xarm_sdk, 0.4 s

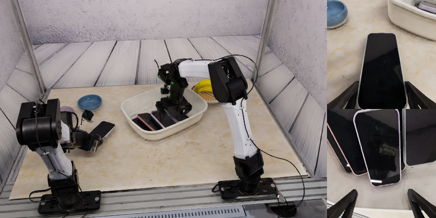R 346 -75 88, 1 13 -99, 31 -94 -12, 86. L 286 260 46, 67 -39 -63, -49 -87 2, 75. Camera -614 38 865, 79 -6 -60, -9 -100 -1
right.set_servo_cartesian([346.3, -75.2, 87.8, -173.2, -3.1, 17.8])
right.set_gripper_position(843)
left.set_servo_cartesian([286.2, 259.8, 46.3, 178.3, -50.8, -28.2])
left.set_gripper_position(727)

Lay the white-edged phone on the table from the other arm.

right.set_servo_cartesian([356.8, -73.0, 87.7, -170.1, -7.5, 26.4])
right.set_gripper_position(850)
left.set_servo_cartesian([289.5, 256.1, 43.1, 178.9, -52.8, -29.2])
left.set_gripper_position(333)
